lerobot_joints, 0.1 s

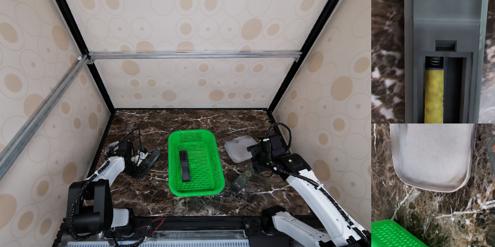R joints 16 55 51 -51 7 86, 253 -255 191, 58 4 -81, -77 -29 -57, 72. L joints 4 79 40 -38 7 32, 250 303 46, 23 -11 -97, -48 -88 -2, 5. Camera -129 65 881, 65 -1 -76, -1 -100 1
{"right_j1.pos": 15.9, "right_j2.pos": 55.0, "right_j3.pos": 51.2, "right_j4.pos": -50.9, "right_j5.pos": 7.4, "right_j6.pos": 85.8, "right_grip.pos": 77, "left_j1.pos": 4.4, "left_j2.pos": 78.6, "left_j3.pos": 39.6, "left_j4.pos": -38.3, "left_j5.pos": 6.8, "left_j6.pos": 32.5, "left_grip.pos": 6}

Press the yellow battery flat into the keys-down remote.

{"right_j1.pos": 15.9, "right_j2.pos": 55.0, "right_j3.pos": 51.2, "right_j4.pos": -50.9, "right_j5.pos": 7.4, "right_j6.pos": 85.8, "right_grip.pos": 77, "left_j1.pos": 4.7, "left_j2.pos": 80.8, "left_j3.pos": 39.8, "left_j4.pos": -35.8, "left_j5.pos": 8.2, "left_j6.pos": 33.4, "left_grip.pos": 5}
